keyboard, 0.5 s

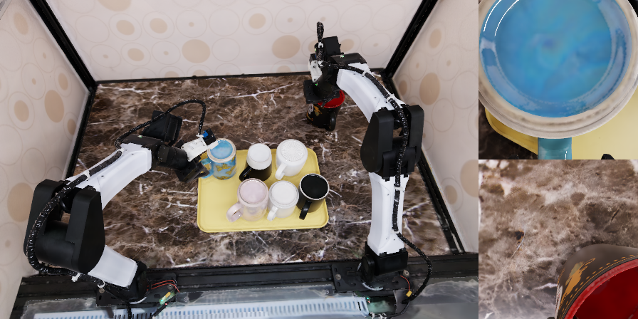R 229 732 658, -7 91 41, 99 1 14, 8. L -123 749 418, 50 83 26, 49 -2 -87, 49. Camera 837, -1 86 51, 100 2 0

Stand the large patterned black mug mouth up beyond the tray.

R> r1 x8 L> f4 s1
